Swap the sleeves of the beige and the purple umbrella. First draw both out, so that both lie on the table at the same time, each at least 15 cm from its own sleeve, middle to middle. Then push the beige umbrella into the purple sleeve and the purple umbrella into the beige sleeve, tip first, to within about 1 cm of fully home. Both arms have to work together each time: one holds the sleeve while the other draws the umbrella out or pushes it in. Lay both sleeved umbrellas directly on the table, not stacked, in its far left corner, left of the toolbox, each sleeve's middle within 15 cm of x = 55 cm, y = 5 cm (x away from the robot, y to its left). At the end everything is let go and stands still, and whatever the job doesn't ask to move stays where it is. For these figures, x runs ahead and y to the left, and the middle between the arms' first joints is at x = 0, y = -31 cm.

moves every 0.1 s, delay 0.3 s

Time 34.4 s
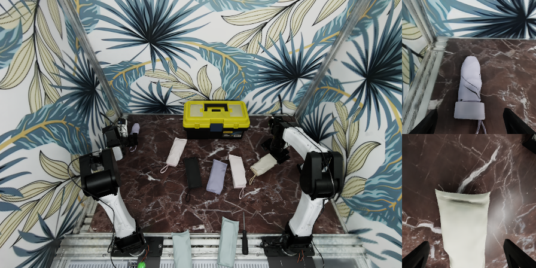C552 R597708374514599507553499415088 L406705409497554584600499504078

R497513505
R498509503
R498508501
R498507500
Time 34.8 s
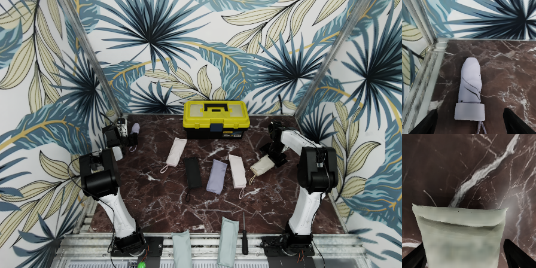C552 R597718375510599505554499416088 L406705409497553585600499504078

R498508499
R499507499
R499504499
hold
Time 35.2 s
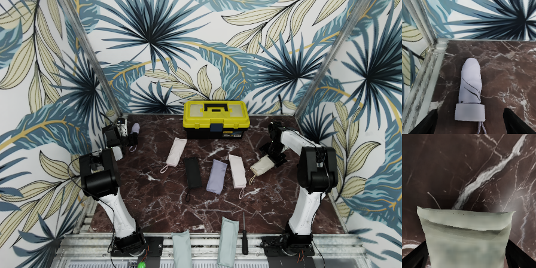C552 R597718376509599506554500416088 L406704410497553585600499504078

hold
hold
L506497494500501500500
L511494489500503500500
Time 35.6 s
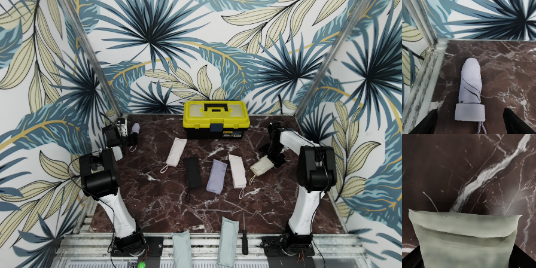C552 R596720375509600504555499416088 L406704410497553585600499504078

R500499500501500500487 L523487475500506500500
R500499500500500500487 L534477462501509501500
R500499500501500500477 L545466455502512501500
R500498501501500500484 L551463454502515502500
R500498501501500500460 L554470452500516501500
R500498501501500500460 L555481449498516501500
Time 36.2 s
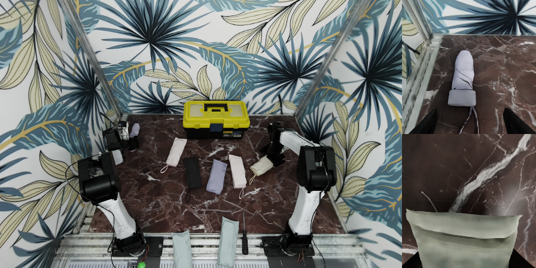C552 R596720375509600504555499416073 L411702402501554584600498500078

R500496501501500500460 L557488448496516500500
R500493501501500500460 L558492447495516500500
R501481501500500500460 L558494449495515500500
R501468502500500500460 L558496449495515501500
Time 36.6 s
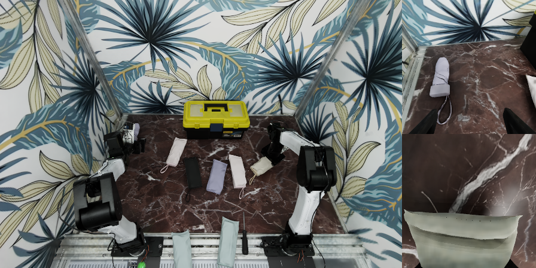C552 R596720375509600504555499416054 L427690389513549586599500485078

R494456501 L558500450495515501500
R486450502501499501490 L556503450495514501500
R466456495501497501490 L555507452494512501500
R448462490500496502490 L553509454494511502500
